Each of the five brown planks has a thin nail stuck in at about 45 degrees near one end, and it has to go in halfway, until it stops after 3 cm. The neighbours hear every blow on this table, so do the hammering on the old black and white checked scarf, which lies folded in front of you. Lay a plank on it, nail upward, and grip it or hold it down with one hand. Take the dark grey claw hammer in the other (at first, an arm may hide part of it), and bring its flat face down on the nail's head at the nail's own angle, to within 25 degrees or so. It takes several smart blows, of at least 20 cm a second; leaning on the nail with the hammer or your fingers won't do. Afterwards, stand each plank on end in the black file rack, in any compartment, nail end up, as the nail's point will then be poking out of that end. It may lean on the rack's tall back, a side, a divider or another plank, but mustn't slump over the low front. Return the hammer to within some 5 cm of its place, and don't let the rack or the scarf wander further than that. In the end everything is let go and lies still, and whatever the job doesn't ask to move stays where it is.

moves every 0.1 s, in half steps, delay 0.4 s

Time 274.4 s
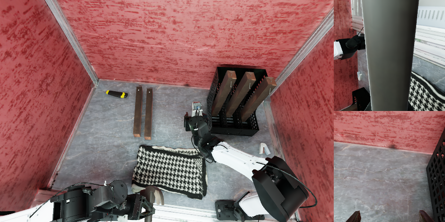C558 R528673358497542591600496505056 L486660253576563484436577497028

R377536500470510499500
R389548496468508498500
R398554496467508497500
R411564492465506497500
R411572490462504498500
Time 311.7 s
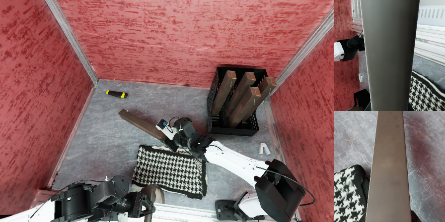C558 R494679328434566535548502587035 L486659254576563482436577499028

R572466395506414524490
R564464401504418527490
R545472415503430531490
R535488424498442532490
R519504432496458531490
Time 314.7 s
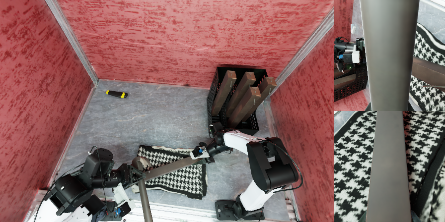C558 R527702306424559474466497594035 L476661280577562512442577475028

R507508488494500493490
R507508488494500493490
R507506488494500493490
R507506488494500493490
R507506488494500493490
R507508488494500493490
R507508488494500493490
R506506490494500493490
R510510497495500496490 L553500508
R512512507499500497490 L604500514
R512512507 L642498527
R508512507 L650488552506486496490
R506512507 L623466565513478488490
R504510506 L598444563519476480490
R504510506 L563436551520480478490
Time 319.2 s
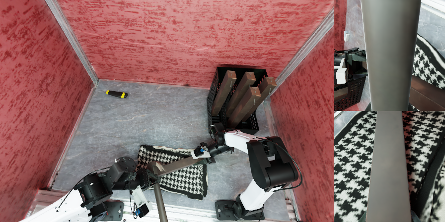C558 R528702306423558474468499595035 L487671280578562510442577474028

R506512507504498495490 L496506473494514504490
R506512507504498495490 L501498487497508501490
R506510507504498495490 L502492494
R506510507504498495490 L503490499
R506510507504498495490 L502490501
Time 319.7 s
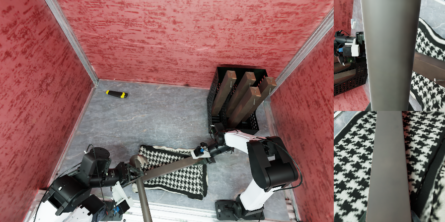C558 R528702306423558474468499595035 L473661282577562514442577474028

R506510507504498495490 L501490503
R506510507504498495490 L501494503
R506512507504498495490
R506512507504498495490
R506510507504498495490
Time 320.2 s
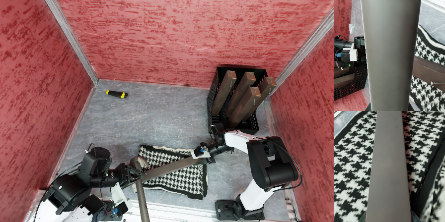C558 R528702306423558474468499595035 L474661280577563511441577475028

R506502507504498495538
R506494507504498495538
R485490500507498481532 L510498470500514500490
R453470494509498478500 L519498437500530500490
R420458489517500464500 L527498412500542500490
R405456485521504454500 L525500405500546500490
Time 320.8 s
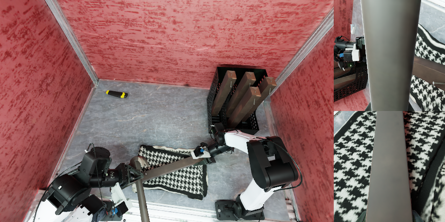C558 R529703306425561474467500595054 L474660281577562511441577475028

R400462490523512449500 L525498406500544500490
R400466496524516447500 L523500410500542500490
R399470505526518446500 L524500413499540502490
R402474502524520445500 L528498421502536501490
R417490492518520449500 L522496457505520498490
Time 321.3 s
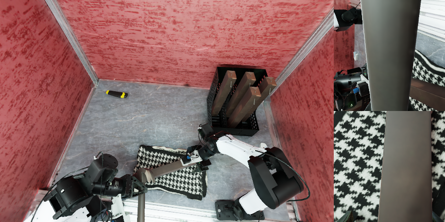C558 R523704301450583476461503592071 L479660266578562491437577491028

R433498484513518451500 L519496490505504498490
R453494483510516465500 L513496516506492496490
R458488485505514476500 L512496518506490496490
R472482484500510489500 L509496515506492496490
R474480485496508500500 L509496515506492496490
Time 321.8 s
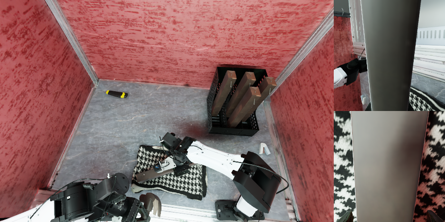C558 R505703299488599494464501593071 L482660247570562465436577510028

R474482483494504509500 L507498514505494498490
R471482482493502512500 L504498510505496498490
R466482482492500514500 L502500505
R464482481492500514500
R466484482492498514500
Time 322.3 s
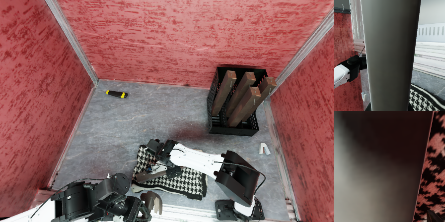C558 R503704300507600502470500595071 L483660248571562468437577509028

R472486484492498514500
R481492488492500510500
R487494495495500507500
R492494499
R497496501
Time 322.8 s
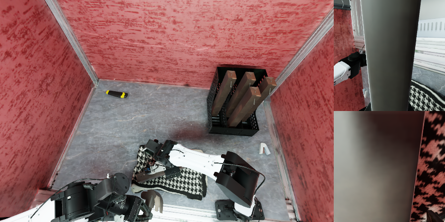C558 R501703298506600501470500595071 L484660249572562470437577509028

hold
hold
hold
R501498503502500501460
R501498503502500501460
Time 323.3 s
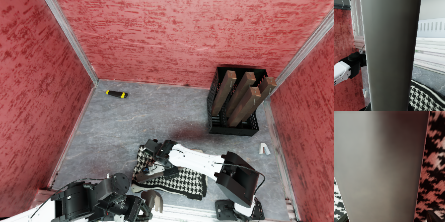C558 R499703297502600498470503595071 L484660249572562470437577509028

R501498503502500501460
R500498504504500501465
R500498504504500501466
R500498504504500501466
R500452504508506507490
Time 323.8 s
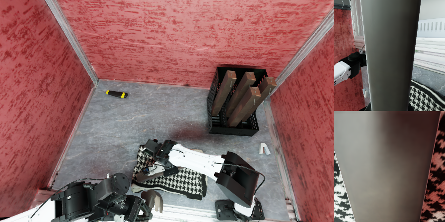C558 R499703297502600497470503595035 L484660249572562470437577509028

R499404504514514514490
R499360504518522520490
R499336502519526523490
R507342505520528525490
R517360505520530525490
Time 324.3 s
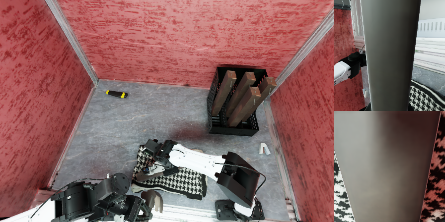C558 R499701297501600499471501596035 L484660249572562470437577509028

R544390513522536526490 L500502506493490506490
R557408525525542529490 L500504515487482510490
R565420537530544538490 L500506532475462520490
R569428549533548541490 L500508549464442526490
R561428557536548545490 L494510569449418536490
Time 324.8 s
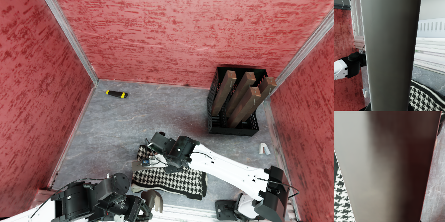C558 R500673298484598513486484598035 L484660249572562470437577509028

R553422562539548548490 L489506580441400539490
R547420564542548551490 L483506586434388540490
R547418566544548552490 L475508585432382540490
R546418568546548553490 L465516583429378536490
R545416570547548554490 L457518580429376536490
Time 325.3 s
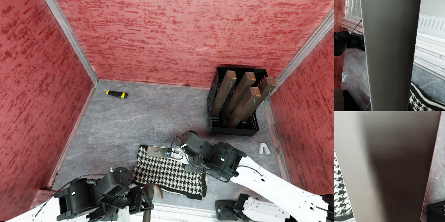C558 R517660302473590534517469594035 L484662257571567479430567476028

R546416573549548554490 L449520574431372533490
R547414571551548555490 L446522571432370531490
R549410571552548558490 L437524565435368528490
R549406571554546558490 L430528562436366526490
R551404572556546559490 L425530558439364523490
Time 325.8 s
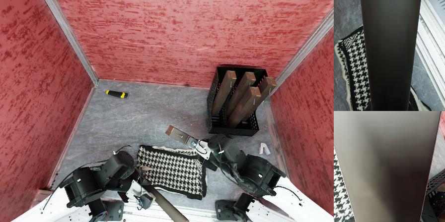C558 R532652308467573560551460576035 L480665274563577499462530413028

R551402570559546558490 L421532552440362521490
R553400567560546559490 L415532545442360520490
R556396564562548560490 L411534540445358519490
R562390561566548561490 L406534531448358518490
R567386559568548562490 L403536526449358518490
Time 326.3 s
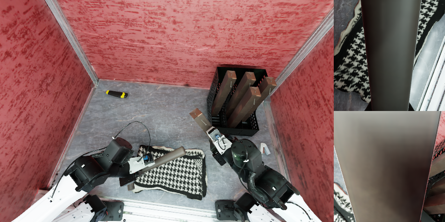C558 R546648316474551582579462549035 L471669289549586514537494407028

R571382554570548561490 L400538518452356517490
R572376551570548561490 L398540513454356518490
R550382535562534549490 L395540503458354518490
R527394524550522535490 L392542495459354520490
R511406511542510525490 L391542486462354519490
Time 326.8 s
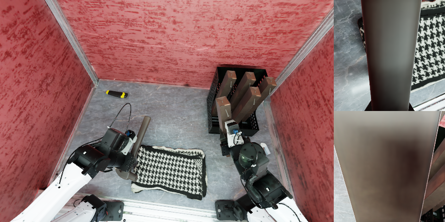C558 R559646325492529595596476516035 L458675300529593521593477470028

R505420509536506519490 L390546479461354521490
R505428509531504515490 L390546469465354523490
R503432508529504514490 L391548460467356523490
R502436505527502513490 L400542453469370522490
R501442503524502510490 L410540446471384523490
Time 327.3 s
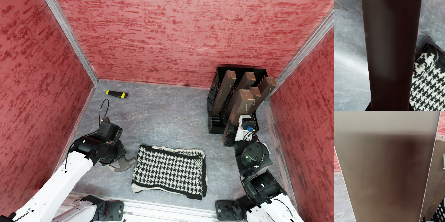C558 R566640330505513599600491496035 L444682307510598520581481555028

R502446501522502509490 L429536441472412521490
R500456500519500507490 L443530438473434519490
R500464500513500505490 L458522438472458517490
R497476501509500504490 L467516437472474515490
R498484499 L473514438472484515490
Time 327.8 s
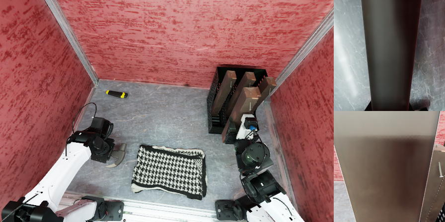C558 R567636331506507600600495494035 L429687311494599513518488598028

R498490499 L475514438472490515490
R498492499 L475514438471492514490
R498496499 L475514438471494514490
L477512439471496512490
L482508443475496509490
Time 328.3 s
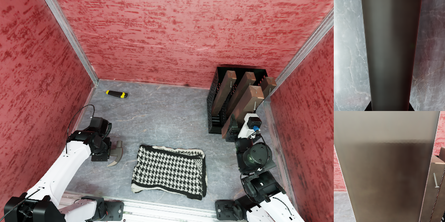C558 R567632331507501600600498493035 L426689311491599511498489599028

L489504452480498507490
L493502465484498502490
L496500473488500502490
L499500482491500501490
L500500489
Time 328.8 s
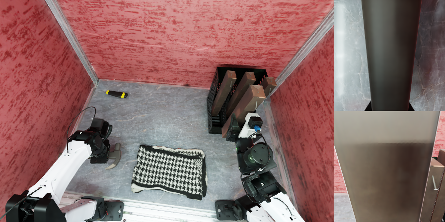C558 R567631331508500600600499492035 L424690307486599505495495600028

L502500494
hold
hold
hold
hold
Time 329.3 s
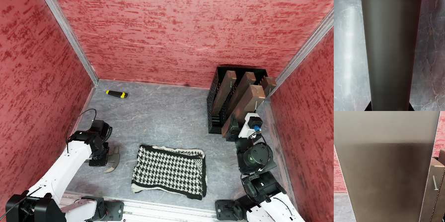C558 R567631331508500600600499492035 L423691303484599499494500600028

R504504538 L501528503501500496490
R508504577496500499490 L501556503500500494490
R509496605 L503576503501502492490
R506492614 L505578509504502489490
R498490601509490504490 L507558520511504489490
R498478590515492506490 L508540527513504488490
R498504564519492506490 L508530527512504487490
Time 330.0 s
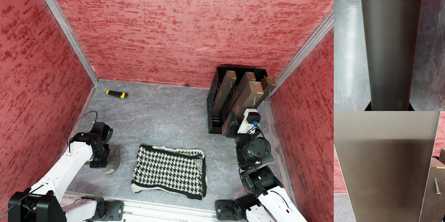C558 R568633338510504599599497490035 L423696301484599496494503600028

R498538542517494505490 L508530523509504489490
R499568519516494504490 L507532516506504490490
R501592507509496504490 L508532512506504490490
R504592500509498504490 L506522511506504490490
R505578498512498503490 L508512512506504491490
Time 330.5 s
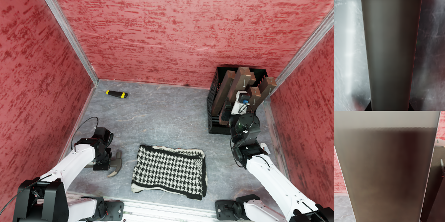C558 R569640357509508599600497491035 L422706302488599496493503600028

R504546495516500502490 L508504512507504494490
R505524493518500503490 L509504510504504495490
R506508491518500503490 L508502507504504495490
R504510491516500504490 L506502507504504495490
R504510489510500502490 L507502505504502495490
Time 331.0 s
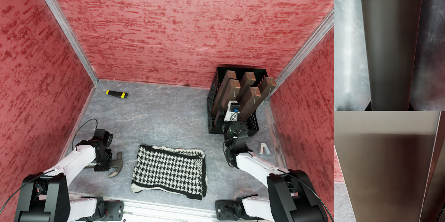C558 R568662360507510599600497493035 L422710302491600497493502600028

R507510488 L505502504
R507504488
R505506487
R505512487
R507514488
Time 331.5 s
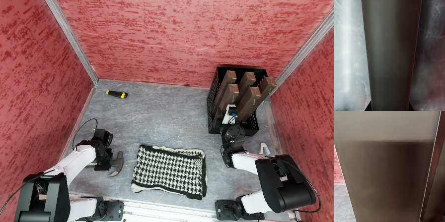C558 R568666360507504600600498493035 L423710303493600499494501600028

R506514491
R504508495
R503502499
hold
hold
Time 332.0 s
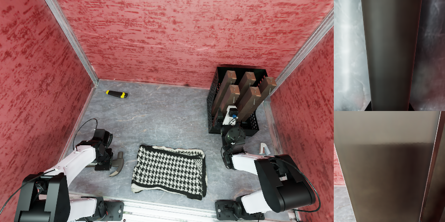C558 R568666359507503600600499493035 L423711303493600499495500600028

hold
hold
hold
R500502500500498500517 L500496500500500500526
R500502500500500500517 L500494500500500500526
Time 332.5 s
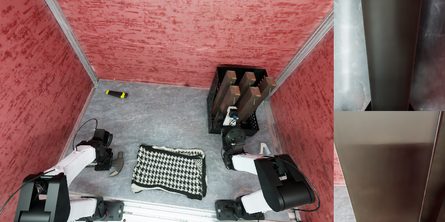C558 R569666359507503600600499493035 L423711303493600499495500600028

R497496471500500500515 L498470499499500504522
R493510441490500498500 L493450495495500507500
R493504411486500498500 L498430495494500509500
R491492399486500498500 L501420492493500512500
R492494396482502497500 L515410484490500515500
R494510396474504494500 L532404480486500518500
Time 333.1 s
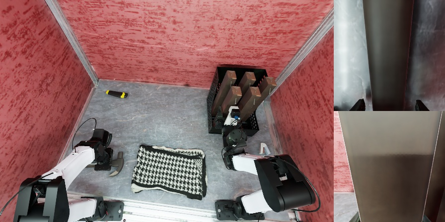C558 R569662357507497600600500493050 L424708304494600502495498600052

R498544435465504490500 L522434477485498516500
R504578474460506488500 L504468474486496514500
R507602503455508484500 L487498469484494513500
R503602510457506485500 L486504477487496512500
R503580503466504488500 L488504487492496510500
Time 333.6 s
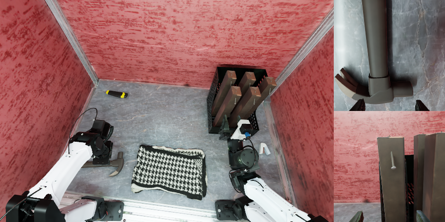C558 R566644336504483598600506497050 L429690307492599506498494600052

R502562501474502490500 L489504491493496508500
R500554500478502491500 L491504494493498506500
R500544500481500493500 L494504498496500505500
R498532499485500494500 L498504499
R500522500491500496500
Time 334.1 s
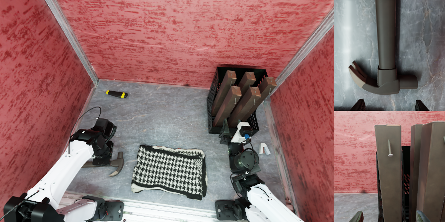C558 R567649334507493600600503493050 L429687304488599501496498600052

R500512500
hold
hold
hold
hold
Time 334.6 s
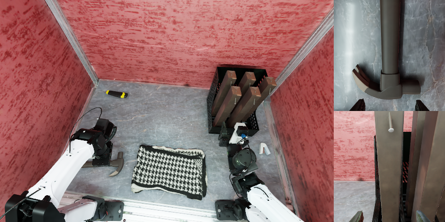C558 R567656334507502600600499493050 L428688303486599499495500600052

hold
hold
hold
hold
hold
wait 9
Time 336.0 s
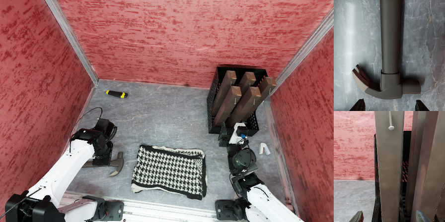C558 R567656334507502600600499493050 L428688303486599499495500600052

hold
hold
hold
hold
hold
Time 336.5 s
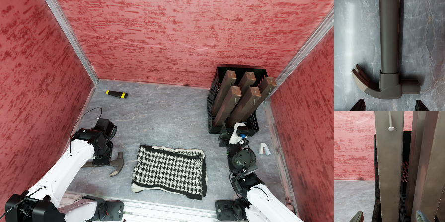C558 R567656334507502600600499493050 L428688304486599499495500600052

done
